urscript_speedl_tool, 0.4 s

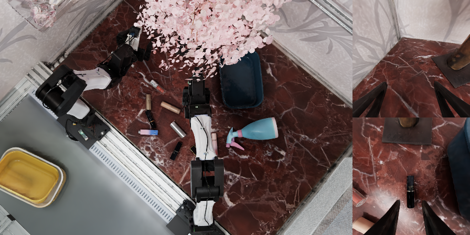R 85 1287 308, 3 86 51, 100 0 -6, 46. L -133 1240 516, 36 39 85, 92 3 -40, 93. Camera 1336, 1 99 16, 100 -1 0

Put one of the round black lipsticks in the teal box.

speedl(in_tool([-0.013, 0.000, 0.079, -0.02, -0.04, 0.00]), a=5) # right
rq_move(132) # right
speedl(in_tool([0.000, 0.000, 0.000, 0.00, 0.00, 0.00]), a=5) # left
rq_move(0) # left
